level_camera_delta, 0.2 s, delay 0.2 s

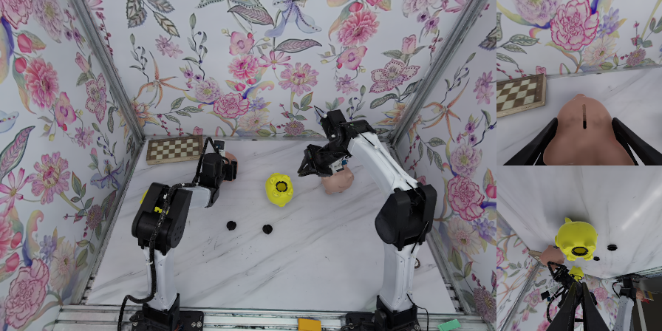R 167 702 548, -55 83 8, 17 20 -96, 8. L -104 785 673, 15 38 91, 99 0 -16, 76. Camera 884, -1 77 64, 100 1 0

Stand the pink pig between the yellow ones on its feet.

R500499502501500500499 L501503499498500501459
